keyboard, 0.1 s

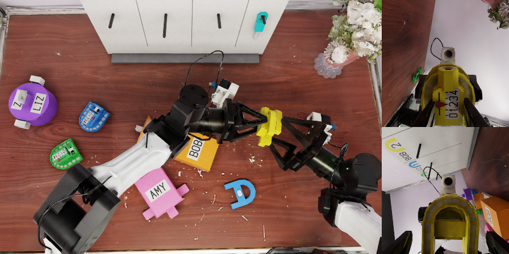R 210 700 165, -79 4 61, -16 95 -27, 89. L 162 698 182, 99 16 -2, 16 -95 28, 34. Camera 859, 1 97 24, 100 -1 0

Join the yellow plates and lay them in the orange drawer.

R> d9 s7 L> x34
